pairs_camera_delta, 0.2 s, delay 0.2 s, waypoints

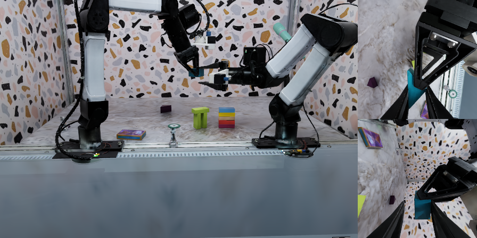R 83 -156 1054, -97 -5 25, -1 -97 -25, 50. L 56 -169 1052, 44 83 34, 21 27 -94, 28. Camera 347, 0 -96 -28

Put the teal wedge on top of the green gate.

R: position x=-2 y=-10 z=+2 rotation rx=+1.1 ry=+1.0 rz=+1.0 grip=+1 | L: position x=+0 y=+0 z=+0 rotation rx=+0.2 ry=-0.1 rz=-0.2 grip=-28
